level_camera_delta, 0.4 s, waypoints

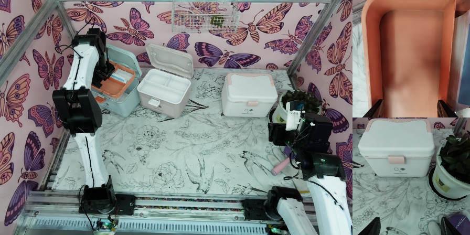R 363 630 391, 3 57 82, 100 0 -3, 70. L -324 657 635, -20 95 23, 48 -11 87, 59. Camera 842, -1 83 56, 100 1 0

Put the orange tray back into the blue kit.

R500500500500500500500 L504511503497499500509
